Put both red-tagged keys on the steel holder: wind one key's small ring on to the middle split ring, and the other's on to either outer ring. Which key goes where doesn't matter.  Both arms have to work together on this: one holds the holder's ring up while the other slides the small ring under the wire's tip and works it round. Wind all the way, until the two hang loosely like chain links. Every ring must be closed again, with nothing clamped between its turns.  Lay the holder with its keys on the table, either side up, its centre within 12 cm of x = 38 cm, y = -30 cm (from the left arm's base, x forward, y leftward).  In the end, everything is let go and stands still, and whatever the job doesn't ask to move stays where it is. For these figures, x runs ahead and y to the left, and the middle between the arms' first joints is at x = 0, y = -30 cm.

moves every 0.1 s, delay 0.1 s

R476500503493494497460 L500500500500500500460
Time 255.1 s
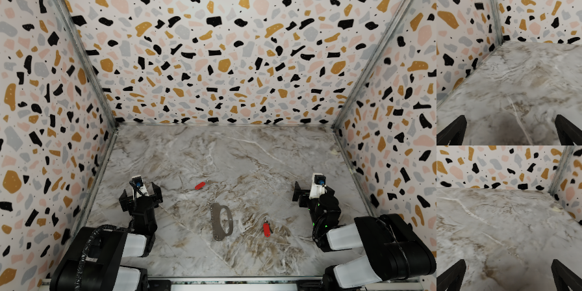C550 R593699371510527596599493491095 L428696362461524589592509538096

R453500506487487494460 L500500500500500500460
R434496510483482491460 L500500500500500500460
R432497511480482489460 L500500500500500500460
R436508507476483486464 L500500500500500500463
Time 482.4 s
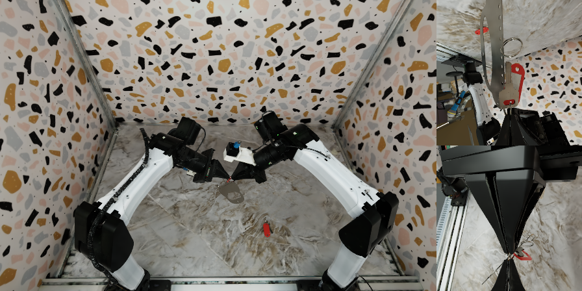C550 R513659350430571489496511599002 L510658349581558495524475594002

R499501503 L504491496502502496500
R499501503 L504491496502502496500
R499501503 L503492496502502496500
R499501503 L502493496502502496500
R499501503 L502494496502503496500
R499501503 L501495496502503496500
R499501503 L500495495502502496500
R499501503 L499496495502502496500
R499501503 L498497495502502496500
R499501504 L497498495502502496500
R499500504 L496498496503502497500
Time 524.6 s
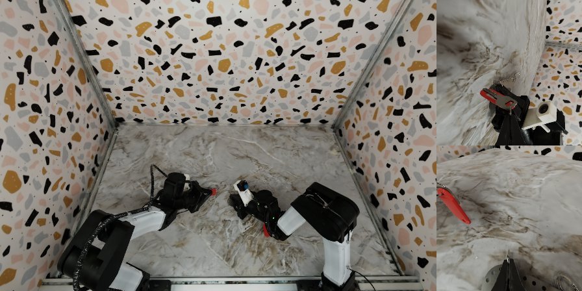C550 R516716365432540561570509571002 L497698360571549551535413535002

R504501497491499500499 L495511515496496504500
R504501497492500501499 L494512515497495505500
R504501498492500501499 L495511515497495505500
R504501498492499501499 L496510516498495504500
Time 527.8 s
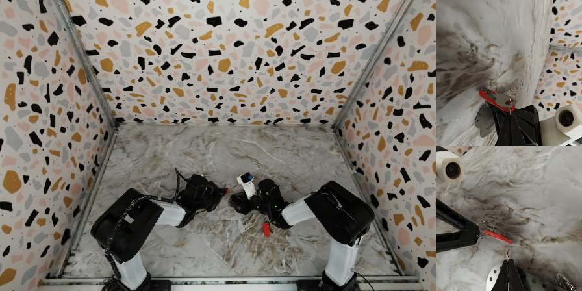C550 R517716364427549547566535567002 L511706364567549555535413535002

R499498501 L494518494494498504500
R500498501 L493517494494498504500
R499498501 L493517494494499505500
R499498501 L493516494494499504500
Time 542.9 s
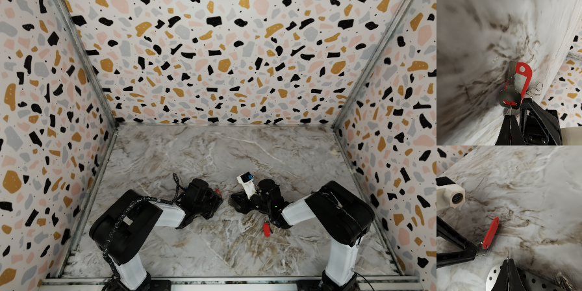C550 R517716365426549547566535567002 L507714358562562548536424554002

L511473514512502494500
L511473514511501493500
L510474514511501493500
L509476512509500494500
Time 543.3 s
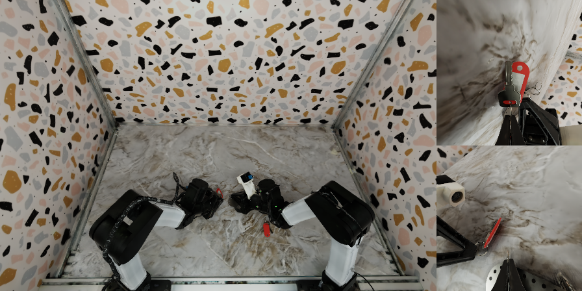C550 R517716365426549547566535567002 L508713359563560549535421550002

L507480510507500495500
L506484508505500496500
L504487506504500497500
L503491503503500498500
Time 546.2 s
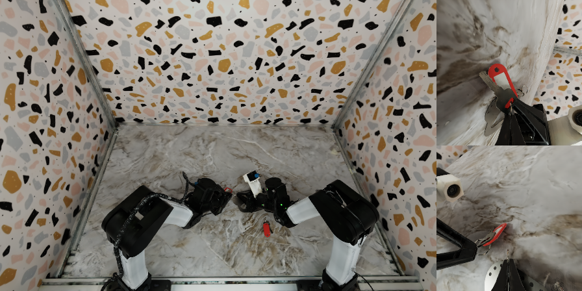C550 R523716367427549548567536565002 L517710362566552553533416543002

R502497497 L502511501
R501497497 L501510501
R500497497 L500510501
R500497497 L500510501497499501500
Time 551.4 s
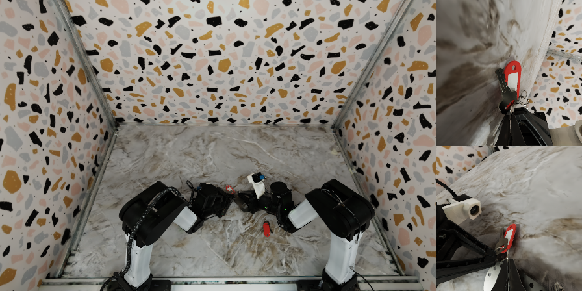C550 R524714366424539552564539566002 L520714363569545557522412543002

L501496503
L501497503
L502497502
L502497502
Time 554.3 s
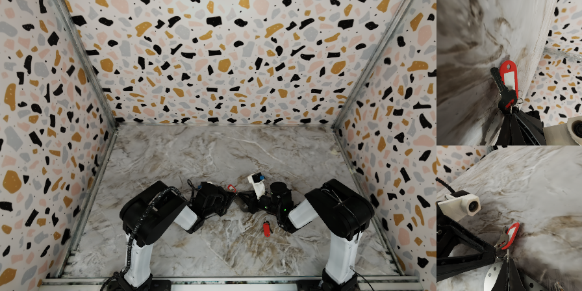C550 R524715366424540552565539565002 L520713364570543557521411541002

R499498500
R499498501 L500501501
R499498501
R500498501 L501501501
R500498501 L501501502
R499498501 L501500502
R499498501 L501500502
R499498501 L502499502
R499498500 L502498503
R499498500 L502497503
R499498500 L503496503
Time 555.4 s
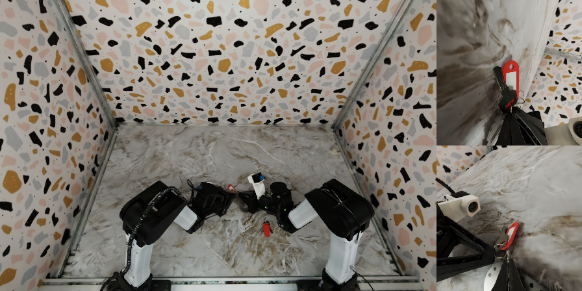C550 R525715366424540552565539565002 L520713364569544557521412542002

R499498500 L503495503
R499498500 L503495503
R499498500 L503494503
R499498500 L503493503
R499498500 L503493503
R499498500 L503492503
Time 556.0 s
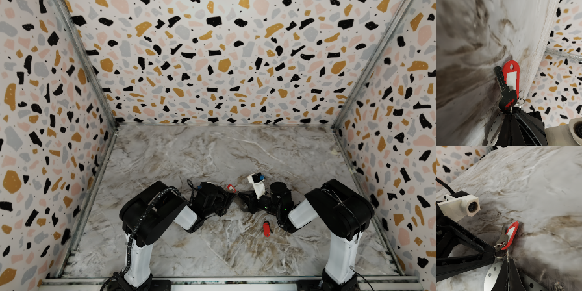C550 R524715366424540552565539565002 L520713364569544557522412542002

R499498500 L503492504
R499498500 L503492504
R500498500 L504493504
R499498500 L504493504
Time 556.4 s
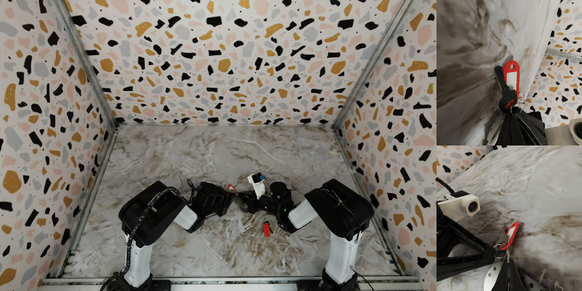C550 R524715366424540552565539565002 L520713364569545557522412543002

R499498500 L503493504
R499498500 L503493503
R499498500 L502494502
R499498500 L502495502
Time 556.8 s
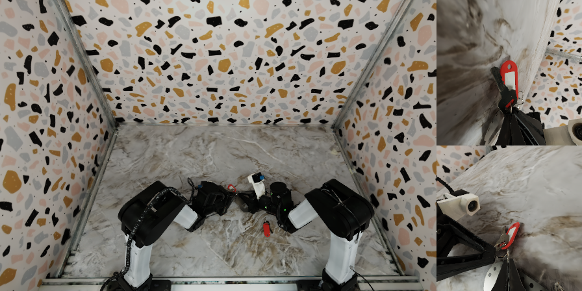C550 R524715367425540552565538565002 L521713365569545557522412543002

L502496501
L502496501
L502496501
L501496501
L501497501
L501497500
L501498501
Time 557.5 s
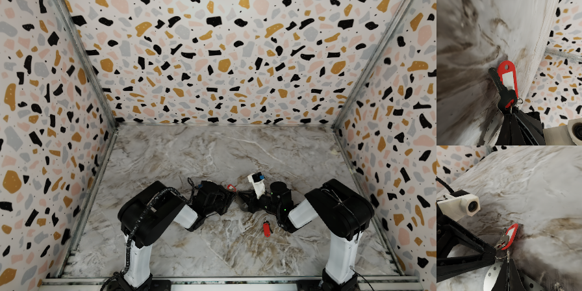C550 R524714367424539553565538565002 L521712365569545557522412543002

L501498501
L501498501
L501498500
L501498501
L501498501
L500498501
L501498501
L501498501
L501498500
L501498501
L500498501
hold
L501498501
L501498500
L501497501
L501497501
L501496501
L501496501
L501495502
L501495502
L502494501
L502495501
R500501498 L501496501
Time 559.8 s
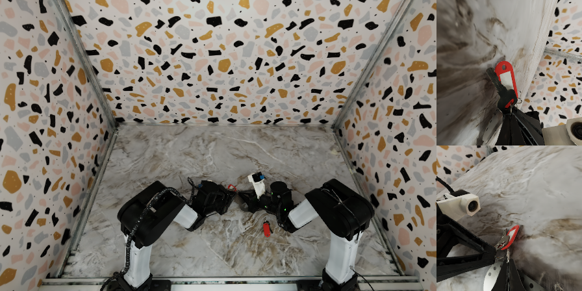C550 R524714367424539553565538566002 L521712365569544557522412542002

R500501498 L501496502
R500501498 L501496501
R500501498 L501496501
R500501498 L501497501
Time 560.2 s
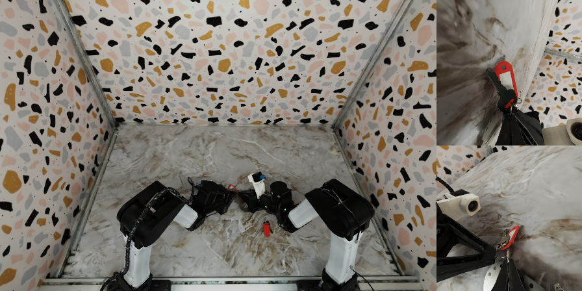C550 R524714367424539552565538566002 L521711365569545557522412543002

R500502498 L501497501
R500502498 L501497501
R500502498 L501497501
R500502498 L501497501
R500502498 L501497501
R500502498 L501497502
R500502498 L501497502
R500502498 L501496502
R500502498 L501495501
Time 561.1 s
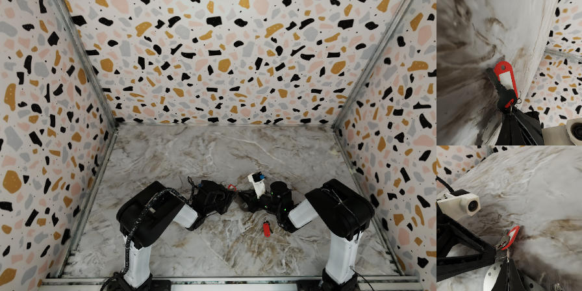C550 R524714367424539552565538566002 L521711365569545557522412543002

R500502498 L501495502
R500502498 L502494502
R500502498 L502494502
R500502498 L502494502
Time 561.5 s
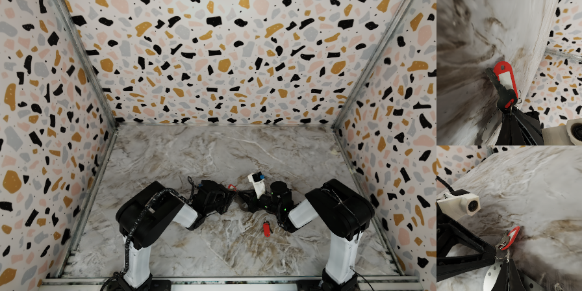C550 R524714367424538552565538566002 L521711365569546556522413543002

R500502498 L502494502
R501503498 L502494502
R500502498 L502494502
R500502498 L502494502
R500503498 L502494502
R501503498 L502494502
R500503498 L501494503
R500503498 L501494503
R501503498 L502494502
R501503498 L502494502
R500503498 L502494502
R500503498 L502494502
R500503498 L502494502
R500503498 L502494502
R500503498 L502493503
R499504498 L503493502
R499504498 L503493503
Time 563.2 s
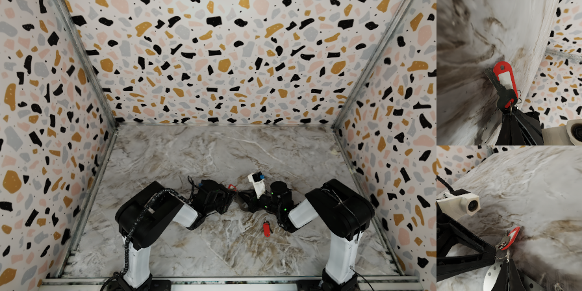C550 R524714367424538553565538566002 L521711365569546556523413544002

R498505497 L503493503
R498505497 L503492504
R498506497 L503492503
R498506497 L503492503
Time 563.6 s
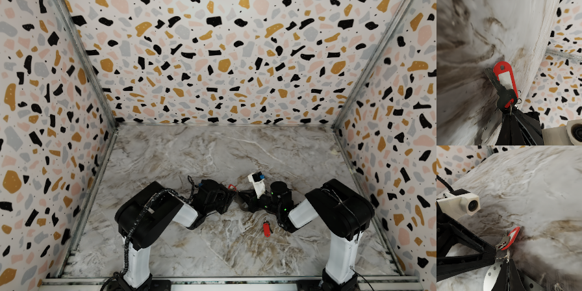C550 R524714367424538553565538566002 L521711365569546556523413544002

R498506497 L503492504
R498506497 L503492504
R498506496 L503493503
R498506496 L503493503
R498506496 L503493503
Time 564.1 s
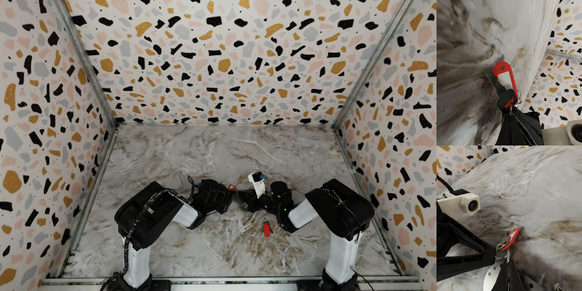C550 R524713367424538553565538566002 L521711365568546556523413544002

R498506496 L503492503
R498506496 L503493503
R498506496 L503493503
R498506496 L503493503
R498507496 L503493503
R498507496 L503493503
R498507496 L503492503
R497507497 L503492503
R497508497 L503492503
R497509497 L503491503
R496510496 L504491503
R496511496 L504491503
R496512496 L505491503
R495514496 L505490503
R495515495 L505490503
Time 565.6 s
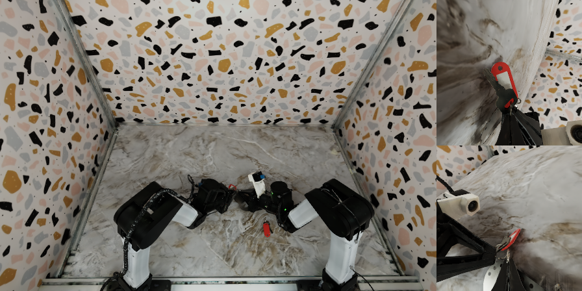C550 R524713368424537553565538566002 L521710365568547556523413544002

R495515495 L506489502
R495515495497500498499 L506488503502500497500
R496515495497500498499 L506487503503500497500
R496515495497500498499 L507487503503500497500
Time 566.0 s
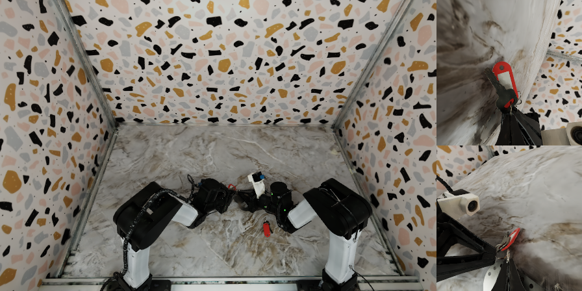C550 R524713368424536554565538566002 L521711365567548556524414545002

R496516494497500498499 L507487503503500497500
R496515494497500498499 L507487503503500496500
R496515494497500497499 L507486502503501496500
R497515494496499497499 L508486502503501496500
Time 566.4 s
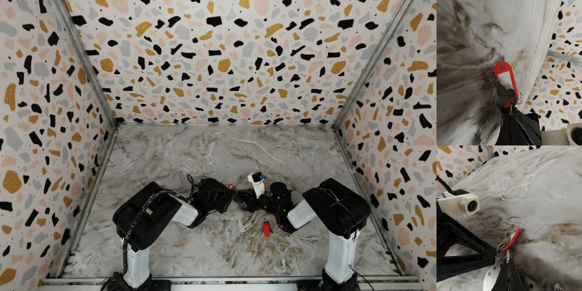C550 R524714368424536554565537566002 L520711366567549556524414545002

R497515494496499497499 L508486502503501496500
R497515494496499498499 L508486503504500496500
R497515494496499498499 L508486503504500496500
R497515494496499498499 L508486502504501496500
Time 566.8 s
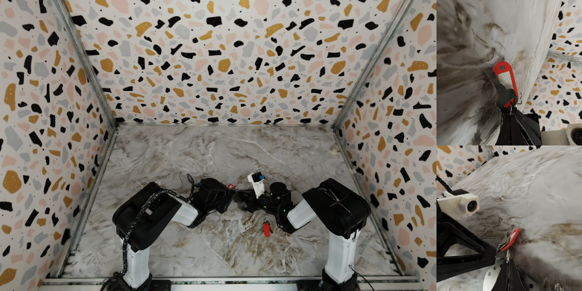C550 R523713368424536554565537566002 L520711366566549557524414546002

R497515494496499498499 L508486502504501496500
R497516494496499497499 L508486502504501495500
R497516494496499497499 L508485503504501495500
R497517493496499497499 L509484503504501495500
R497518493495499497499 L509483503505501495500
R497519492495499497499 L510481504505501494500
R497520492494499497499 L510479504506501494500
R498522491494499496499 L511477505507501493500
R498523490493499496499 L512475506507501493500
R498524489493498496499 L513473506508501492500
R498526489492498495499 L514471507508501491500
R498527488492498495499 L514470507509502491500
R498528487491498495499 L515468508509502491500
R499529487491498495499 L516467508509502490500
R499529487491498495499 L516467508510502490500
R499529487491498495499 L516466508510502490500
R499530486490498494499 L516466508510502490500
R499530486490498494499 L516466508510502490500
R499530486490498494499 L516466508510502490500
R499530486490498494499 L516466508510502490500
R499530486490498494499 L516466508510502490500
R499530486490498494499 L516466508510502490500
R499530486490498494499 L516466508510502490500
R499530486490498494499 L516466508510502490500
R499530486490498494499 L516466508510502490500
R499530486490498494499 L516466508510502490500
R499530486490498494499 L516466508510502490500
R499531485490498494499 L516465508510502490500
R499532485489498494499 L517464509510502489500
R499533484489498494499 L517462509511502489500
R500535483488498493499 L518460510511502489500
R500537482488498493499 L518459511512502488500
R500539482487498493499 L519457512513502488500
R500540481486498492499 L519455512513502487500
R501542480485497492499 L520453513514502487500
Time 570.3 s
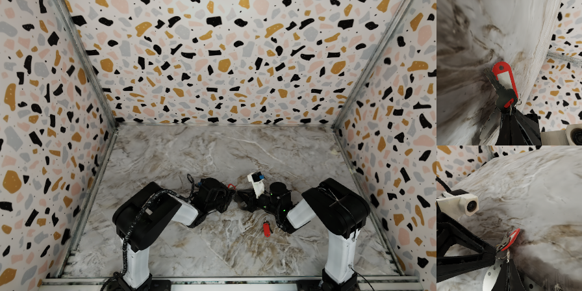C550 R523713368424535554565537566002 L520710366566549557524414545002

R502544478485497491499 L520451513514502486500
R502546477484497491499 L521449514515502486500
R502547476483497491499 L522447514516503485500
R503549475482497490499 L522445515516503485500
R503551474482497490499 L523444515517503484500
R503552473481497490499 L523442516517503484500
R504553473481497489499 L523441516517503483500
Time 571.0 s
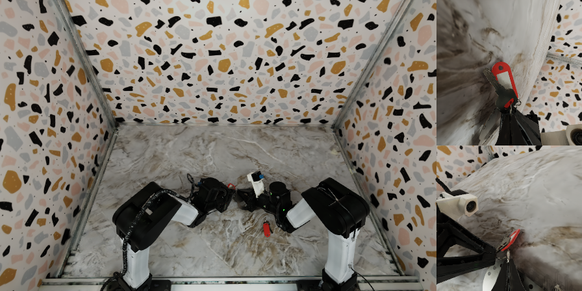C550 R523713369424535555565537566002 L520710367565549558524414545002

R504554472481497489499 L524441516518503483500
R504554471481497489499 L524440516518503483500
R504554471480497489499 L524440516518503483500
R504554471480497489499 L524440516518503483500
R504554471480497489499 L524440516518503483500
R504554471480497489499 L524440516518503483500
R504555471480497489499 L524440516518503483500
R504555471480497489499 L524440515518503483500
R504555471480497489499 L524440515518503483500
R505555470480497489499 L524440515518504483500
R505555470480497489499 L524441515518504483500
R504553471481497489499 L524442514517504483500
R504552471481497489499 L523443514517504484500
R504549473482497490499 L523447512516504485500
R503546474484497491499 L522450511515504485500
R503542476485497492499 L521455509513504487500
R502538478487497493499 L519460507511504488500
R501534480488498493499 L518464505510504489500
R501531482490498494499 L517468503509504490500
R501527484491498495499 L515473502507504491500
R501523485492498495499 L513477501506504492500
R501520487493498496499 L511481500505503493500
R502516489494498497499 L509485499504503495500
R502513490495499497499 L508488499503503496500
R502511491495499498499 L506491498502503496500
R502510492496499498499 L506492498502503497500
R502507493496499498499 L504495497501502497500
R502505494497499499499 L503498497500502498500
R502505494497499499499 L503498497
R502505495 L502500496
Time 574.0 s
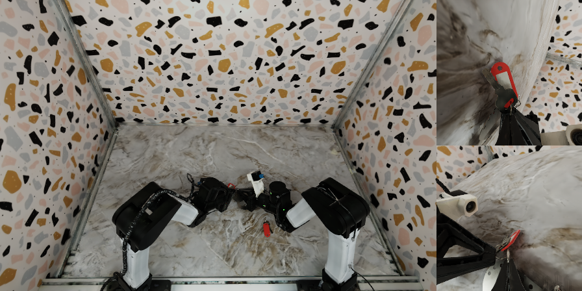C550 R523713369424535555565537566002 L520710367565549558524414545002

R502503495498499499499 L502501496499502499500
R502503496 L501502496
R502503496 L501502496
R502503496 L501503496
R502503496 L501503496
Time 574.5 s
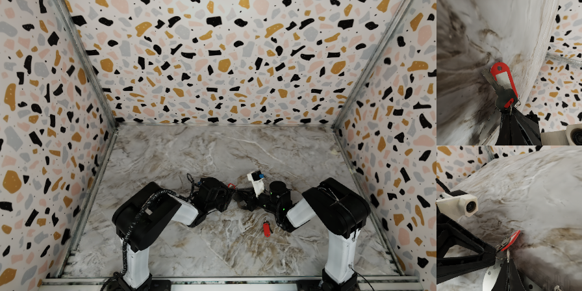C550 R523713369424535554565537566002 L520710367565548558524414545002

R502503496 L501503496
R502503496 L501503496
R501503496 L501503496
R501503496 L501503496
R502503496 L501503496
R501503496 L502503495
R501503496 L502503495
R502503496 L501503496
R502503496 L501502496
R502504497 L500502496
R502504497 L500502495
R503504497 L500502495
R503504498 L500502495
R503504498 L500502494
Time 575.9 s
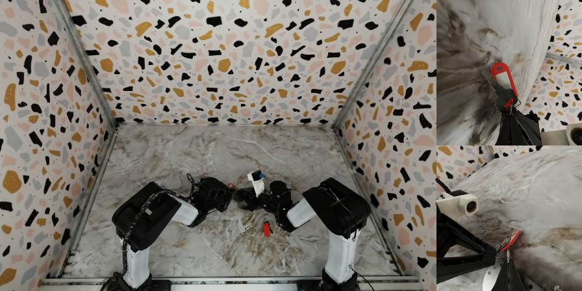C550 R523713369423535554564538567002 L520710367566548558524414545002

R503505499 L499502494
R504505499 L499502494
R504505500 L498502494
R505506501 L498502495
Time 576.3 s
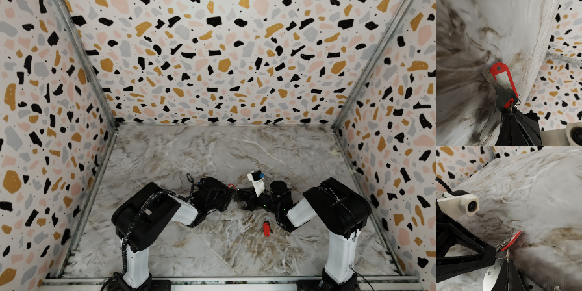C550 R523713368422535552563538568002 L520710366566548558524414545002

R506506502 L499502496
R507507504500502498499 L499502497
R508507505500503498499 L499501498
R508507506500503498499 L498501499
